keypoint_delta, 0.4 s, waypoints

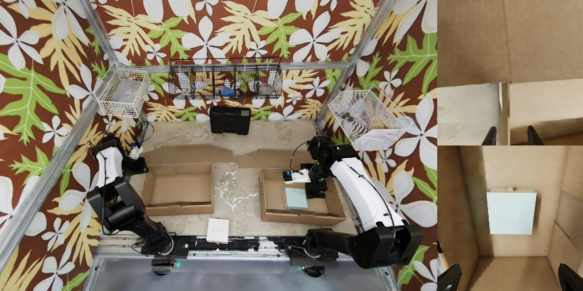R 336 699 300, -1 100 1, 9 -1 100, 94. L -379 734 401, 18 96 22, 98 -19 4, 31. Camera 878, -3 80 59, 100 4 0

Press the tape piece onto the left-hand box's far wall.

R500495499501500495502501504 L523493489458507529447487528
